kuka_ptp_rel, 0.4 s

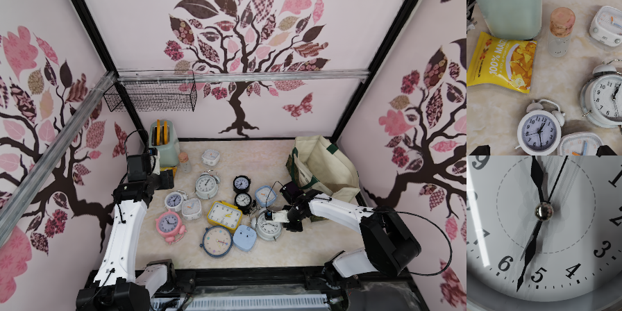R joints 29 85 42 -43 -8 -56, 196 -168 39, 0 16 -99, 100 -8 -1, 5. L joints 7 65 63 -45 2 2, 317 332 250, 69 4 -72, 6 -100 0, 70. Camera -116 60 891, 64 -1 -77, -2 -100 -1

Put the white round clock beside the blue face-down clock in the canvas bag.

R: PTP_REL {A1 -0.07, A2 -4.41, A3 10.54, A4 -15.77, A5 -0.11, A6 0.39}
R: GRIP(0.0)
L: GRIP(70.2)
